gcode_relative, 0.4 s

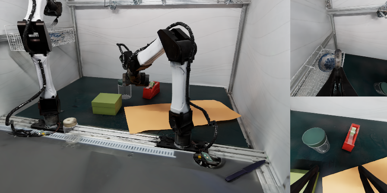R 326 -17 131, 78 14 -61, 18 -98 0, 94. L 371 449 490, 90 24 -36, 23 -97 -8, 14. Camera -679 -314 495, 89 22 -39, 24 -97 0

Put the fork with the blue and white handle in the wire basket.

T1 G91 G1 X0.0 Y0.0 Z0.0 A0.0 B0.0 C0.0 S94.5
T2 G91 G1 X-49.1 Y65.4 Z-28.7 A-4.2 B5.1 C1.1 S0.0
